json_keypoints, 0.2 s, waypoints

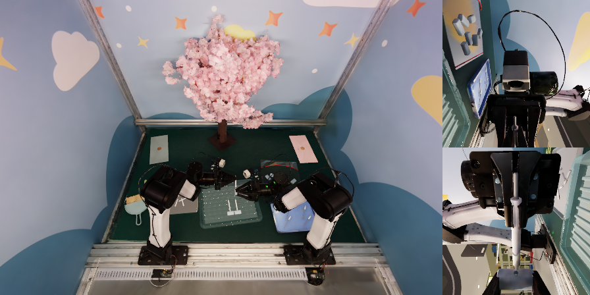R 225 -12 138, -8 100 -1, -3 -1 -100, 31. L 291 6 135, -1 -100 -1, 2 -1 100, 4. Camera -128 66 883, 63 0 -77, 0 -100 0
{"right": {"points": [234.6, -131.5, 138.9, 225.8, -11.5, 162.8, 224.5, -12.3, 112.2]}, "left": {"points": [292.2, 126.1, 135.9, 291.6, 6.0, 147.3, 291.1, 6.2, 123.2]}}

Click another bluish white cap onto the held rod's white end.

{"right": {"points": [235.9, -131.3, 138.9, 232.5, -11.1, 160.2, 231.3, -11.7, 114.8]}, "left": {"points": [292.1, 126.1, 135.9, 291.5, 6.1, 145.6, 291.1, 6.2, 124.9]}}
